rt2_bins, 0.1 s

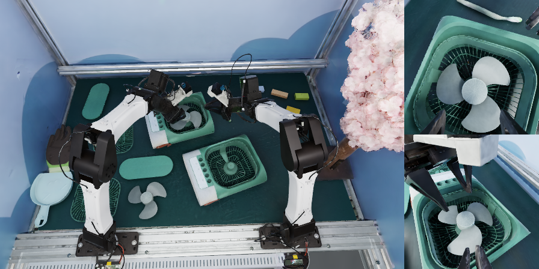R 463 -49 132, 25 89 -39, 97 -25 5, 5. L 463 67 111, 36 -44 -82, -82 -57 -6, 61. Camera -106 -4 894, 50 -2 -86, -4 -100 0

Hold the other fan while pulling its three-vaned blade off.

0 128 128 128 128 128 128 244 128 128 128 128 128 128 91
